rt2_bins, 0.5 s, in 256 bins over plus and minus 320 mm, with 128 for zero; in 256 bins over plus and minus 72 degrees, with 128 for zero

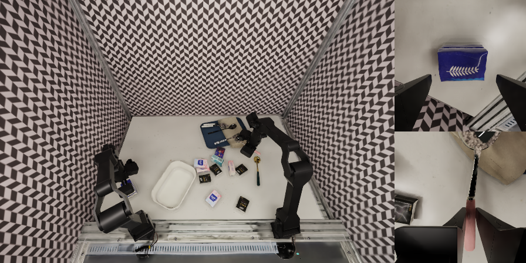R 405 -241 79, 11 -4 -99, 77 -63 11, 10. L 194 433 93, -5 7 -100, -83 -55 0, 79. Camera -110 67 878, 63 0 -78, -1 -100 -1

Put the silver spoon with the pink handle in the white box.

0 111 215 133 125 124 212 255 128 128 128 128 128 128 21
